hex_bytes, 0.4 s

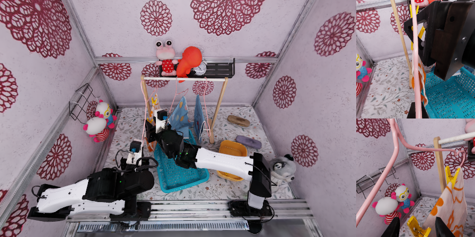R -125 507 415, -57 -3 82, 79 26 55, 42. L -155 553 295, 9 26 96, 98 14 -13, 3. Camera 896, 0 76 64, 100 0 0

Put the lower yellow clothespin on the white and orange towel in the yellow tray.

80480180E8008008008A77FB8058007FB7FE7FAFFF
